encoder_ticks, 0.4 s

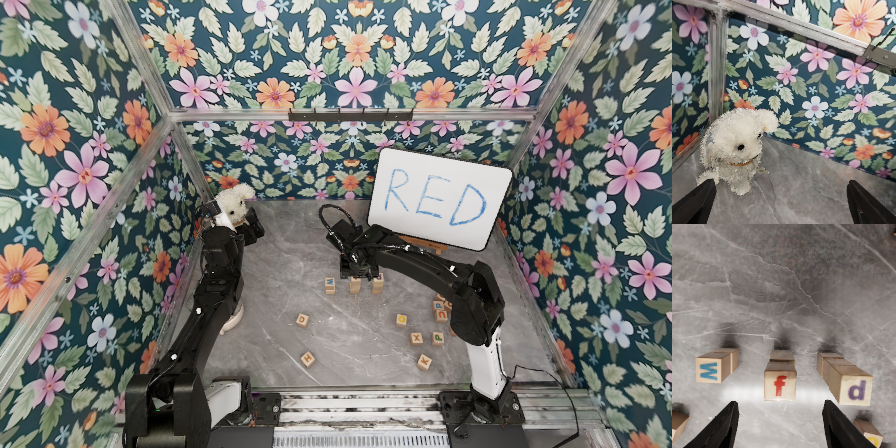R joints 47 118 103 -61 14 44, 336 -1 134, 32 1 -95, 4 -100 0, 58. L joints 1 67 43 17 -7 -18, 406 330 300, 98 14 -13, 17 -94 28, 93. Camera -122 63 907, 64 0 -77, -1 -100 0
2588,3388,3222,1348,2204,2547,58,2062,2808,2538,2242,1965,1839,93

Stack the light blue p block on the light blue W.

2512,3209,3005,1437,2122,2255,58,2062,2808,2538,2242,1965,1839,93
